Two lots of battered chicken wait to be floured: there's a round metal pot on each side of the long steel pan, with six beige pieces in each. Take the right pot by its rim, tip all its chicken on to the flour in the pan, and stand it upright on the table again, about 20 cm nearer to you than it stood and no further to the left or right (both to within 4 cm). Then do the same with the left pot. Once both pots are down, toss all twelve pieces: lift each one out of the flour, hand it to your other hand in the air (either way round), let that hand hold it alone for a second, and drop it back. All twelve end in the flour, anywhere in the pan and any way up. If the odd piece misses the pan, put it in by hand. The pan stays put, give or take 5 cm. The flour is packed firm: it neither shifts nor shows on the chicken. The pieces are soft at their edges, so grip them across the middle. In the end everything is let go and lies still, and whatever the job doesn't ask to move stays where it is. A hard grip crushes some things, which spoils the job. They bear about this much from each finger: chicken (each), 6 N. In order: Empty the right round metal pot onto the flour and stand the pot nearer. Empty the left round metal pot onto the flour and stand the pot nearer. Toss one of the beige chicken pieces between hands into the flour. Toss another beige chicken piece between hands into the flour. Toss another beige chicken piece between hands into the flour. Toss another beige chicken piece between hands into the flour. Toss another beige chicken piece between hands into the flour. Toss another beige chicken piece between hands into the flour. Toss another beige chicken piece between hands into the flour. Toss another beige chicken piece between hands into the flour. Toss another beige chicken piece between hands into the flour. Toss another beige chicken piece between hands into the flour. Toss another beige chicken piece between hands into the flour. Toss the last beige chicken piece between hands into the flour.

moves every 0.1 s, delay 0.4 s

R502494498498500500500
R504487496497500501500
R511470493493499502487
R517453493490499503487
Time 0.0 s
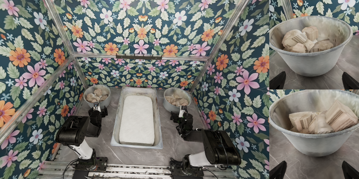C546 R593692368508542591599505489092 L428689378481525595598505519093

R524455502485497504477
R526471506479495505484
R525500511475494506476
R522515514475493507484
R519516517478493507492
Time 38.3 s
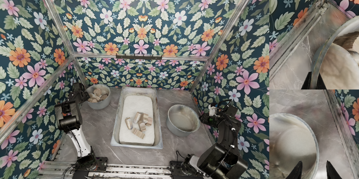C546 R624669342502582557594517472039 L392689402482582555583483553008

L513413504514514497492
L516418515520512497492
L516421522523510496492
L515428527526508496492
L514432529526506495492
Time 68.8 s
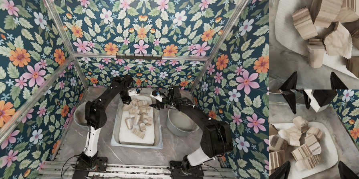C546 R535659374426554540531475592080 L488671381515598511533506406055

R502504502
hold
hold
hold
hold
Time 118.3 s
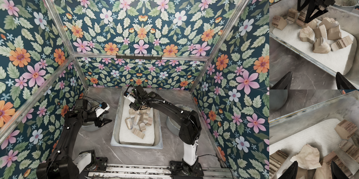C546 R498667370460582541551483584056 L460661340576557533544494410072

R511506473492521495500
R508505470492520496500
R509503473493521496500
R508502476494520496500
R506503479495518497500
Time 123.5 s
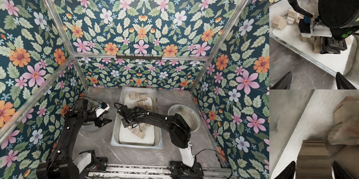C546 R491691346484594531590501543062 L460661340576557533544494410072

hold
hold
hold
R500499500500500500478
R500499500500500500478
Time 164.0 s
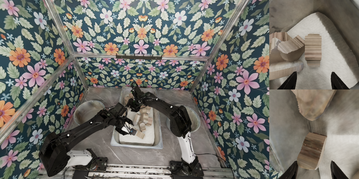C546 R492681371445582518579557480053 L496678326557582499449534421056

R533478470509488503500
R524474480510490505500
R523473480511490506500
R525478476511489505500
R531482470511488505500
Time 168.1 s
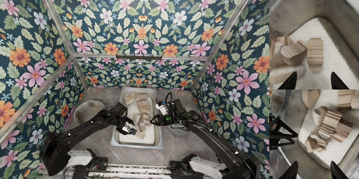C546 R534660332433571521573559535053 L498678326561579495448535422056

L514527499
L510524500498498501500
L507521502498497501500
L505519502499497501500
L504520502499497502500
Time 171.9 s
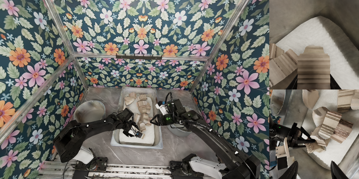C546 R534660332433571521573559535053 L508693326563578492448534421039

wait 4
R500499501502499501500 L500496500
R500499502504497501500 L500492500
R500497506510494502500 L500480500
R499495510515490502500 L501468502
R498493511519487503500 L502455506500498497500
R496490511521485504500 L501449507498497496500
R495491508519487504500 L498458505497496496500
R494490508519487505500 L497461507493495495500
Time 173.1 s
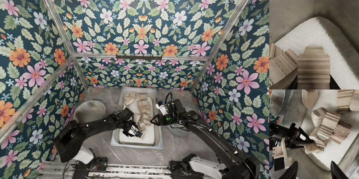C546 R534661333433571522573558537053 L507692325561578491448532421038

R493489508519486505500 L497462508491494494500
R494488508519487505500 L498461510491494493500
R493487508520486505500 L500461514490493491500
R492489507520486505500 L500464517488493491500
R492489507518487505500 L501469517488494492500
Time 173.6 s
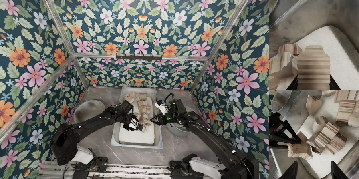C546 R534661337429566527567549556053 L508675330564576494453533418038

R491490507519486505500 L501473523488494491500
R490490508520485504500 L501477526487493491500
R491493507518487504500 L501483523489494491500
R490493507519486504500 L502494520490496492500
R490493506519486504500 L503503515492498492500
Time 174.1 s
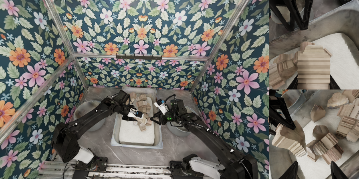C546 R533660341424558530558537573053 L507661340571570496466529410038

R490493506518487504500 L504505514494498493500
R489493506520486504500 L504504511497499494500
R488494506522485505500 L505503507499500494500
R486494506523484505500 L505502503499502495500
R486494505523484505500 L504503501499502495500
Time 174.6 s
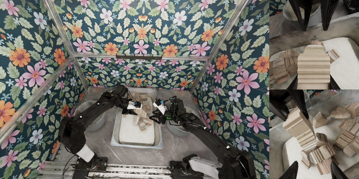C546 R531660344420551531547523585053 L507659349575566495476519405038

R488492504520486505500 L503503500498502496500
R488492502519487504500 L502502499499501496500
R489493501519487504500 L502502499499502497500
R490494500517488504500 L502502499499501497500
R491495498514489504500 L502500499499501497500
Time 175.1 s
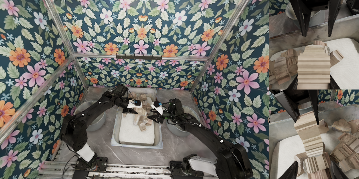C546 R528661347414543529534504594053 L507660352577564496478519404038

R491495498512490503500
R493495497509492503500
R495495497506494502500
R497496496504495502500
R497496496502496502500
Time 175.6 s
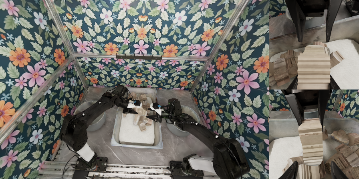C546 R525661348411536526523488596053 L508661352578562494478519404038

R497497496502496502500
R497498496501497502500
R498498497
R499500498
hold
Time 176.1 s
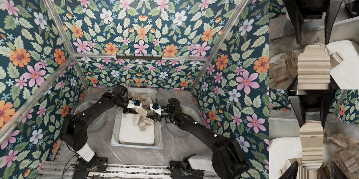C546 R525660349410534526520482596053 L508660352579561494478519404038

hold
hold
hold
R496501501501501498500
R492503502501501497500
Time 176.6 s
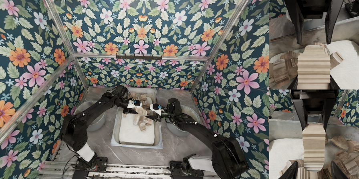C546 R524660348408532524518481597053 L508660352579561494478519404038

R485505504502501496500
R483506508502503496500
R483503511503504497500
R486497512504504498500
R488494512504504500500
R489492511503503501500
R490492511503503501500
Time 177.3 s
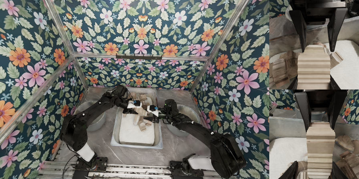C546 R520664347409536521516482597053 L508661351579561494478518404038

R490492511502503501500
R490491511503503501500
R491491511503503501500
R492491510502504501500
R494490509502504501486
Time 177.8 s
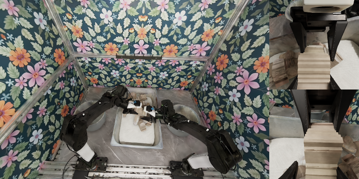C546 R516666348410537522516481597053 L508661351579562494478518404038

R495489509502503501487
R496490507502502501493
R495490504 L500500502
R496490504
R496490504
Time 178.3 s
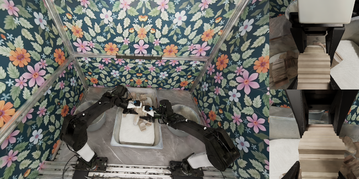C546 R514667349410537523517480597048 L508661351579561493478518404038

R496491503501501501494
R498495502500501500494
hold
hold
hold
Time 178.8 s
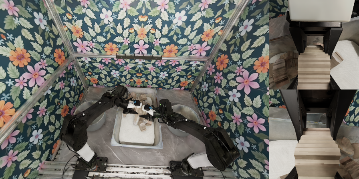C546 R513665351410536525518479596039 L508660351579561494478519404038

hold
hold
hold
hold
hold
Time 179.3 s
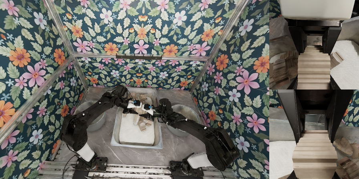C546 R513664351410536525519479596036 L508660352579561494478519404038

L500500500500500501515
L500500500500500501515
L500500499499501500509
R502500502
R502499502
R502500501
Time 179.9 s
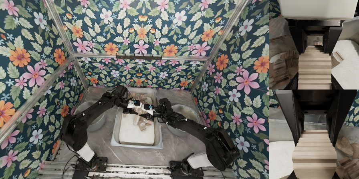C546 R513664351410537525519480596036 L508661352579561494478519404047

R501500501
L501498499
L497495499
L493493499
L482485499499499500500
L474479499
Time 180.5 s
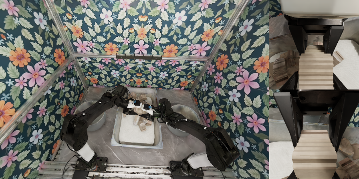C546 R512664351410537525518480596036 L508661352578562494478518404052

L472477498495495500500
L474478496493491501500
L479483494489487502500
L483486494486484502500
R499500499 L484491499484480503500
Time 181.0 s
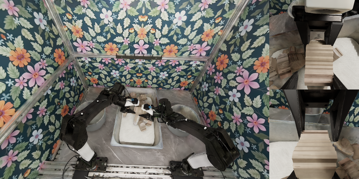C546 R512664351410537525519480596036 L502658354578563495480517403052

L483495503483478504500
R492503492504498497500 L483499506482476505500
R485506485508496495500 L484500508483476506500
R479514478512494492500 L486502508484477506500
R476522475514494490500 L488504508486479506500
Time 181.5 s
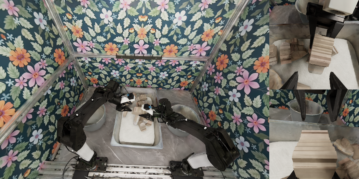C546 R512664351410536525518480596036 L496654354577564498493504400052

R480527478514496490500 L489506508487481505500
R482533480515497489500 L489508509487482505500
R482535483516498489500 L490508510487482505500
R482535484516498489500 L490509510488482505500
R483533485516498490500 L491510509488483505500
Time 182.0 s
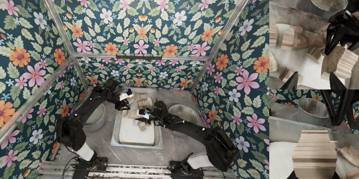C546 R504666343410540520507469595036 L492654357572569504520484403052

R485529489515499491500 L491509508489484505500
R488525492514500493500 L492508508490485504500
R491521495512500494500 L492507507492487504500
R494517496510501495500 L493506506494489504500
R495515497509501496500 L493505506494490504500
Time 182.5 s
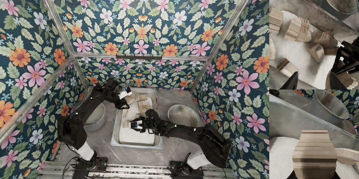C546 R495678333414548518493455589036 L490656360568573506538472412052

R496513497507501497500 L494506507494490504500
R498513498506501497500 L494506506494490504500
R499513498505502497500 L493506506494490504500
R499512497505502497500 L493506505494490504500
R498513496505501497500 L494506506495491503500
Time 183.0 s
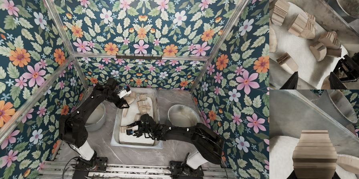C546 R490684329417552520486446583036 L489657361565575507549465420052

R499512498504501497500 L494505505496492503500
R501510500503502498500 L495504504497494503500
R502507501502503498500 L495503503498495503500
R502505501502503499500 L496502503499496502500
R503506500 L496503503500497502500
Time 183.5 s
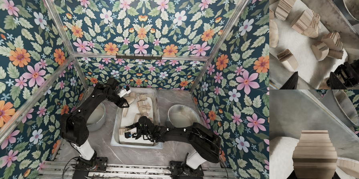C546 R488687327418553520483442580036 L488659363563577507556461427052

R503505500 L496503503500497502500
R503505500 L496502502500498502500
R501503501 L498502502
L499501501
hold
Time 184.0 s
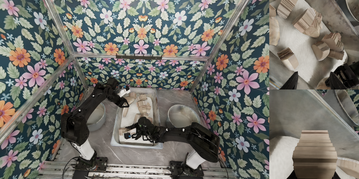C546 R488688327418553522482441579036 L488659363562578508559460429052

hold
hold
hold
R500501499499499500516 L501503505496494501500
R500501498500499500516 L502506510491487502500
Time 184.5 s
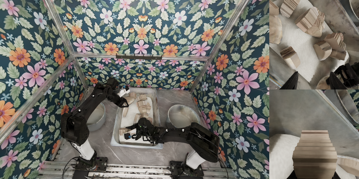C546 R489689328419554524484440578036 L487660364560579509561462430052

R500501498500499499509 L511507519488481502500
R501503498 L520506524488477502500
R502503498 L529506527488476502540
R503502497 L534505528489475502540
R503502497 L524503522492480501521
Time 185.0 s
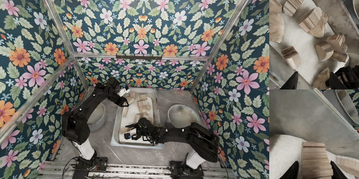C546 R488688328419553524484440578051 L487661366559580510566459437052

R510494496499500499500 L522505522493479502500
R517486495 L523507523492477502500
R517486495 L520505520494482502500
R522478501497502500500 L521511516493483502500
R527476507496504500500 L518514514492482502500
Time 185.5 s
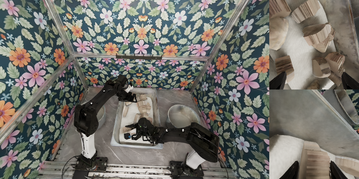C546 R488688328419553524484439578051 L497664376553584513581455462091

R531476510495505500500 L519514515493483502500
R532476514494505501500 L517514510493485502500
R532481518493506501500 L513514506494487502500
R532483522491507500500 L511513505495488502500
R522485515493504501500 L507509503496491501500
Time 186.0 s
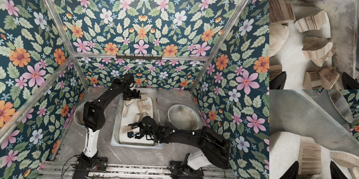C546 R494682328419552525486440579051 L505666383548586518587455482091

R519481517494504503500 L506506502498494501500
R520479522495504504500 L504503500499497501500
R525476528494506504500 L504501500
R519477522496504504500 L504501500
R517478521496503504500 L504502499
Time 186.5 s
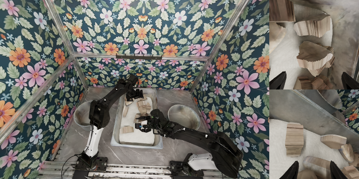C546 R507675337421553531495445583051 L511672387544588518589455500091

R519481522495503504500 L504503498
R523480529495505504500 L504503498
R518485523496504503500 L503502499
R516489522495503503500 L502501499
R518490524494503503500
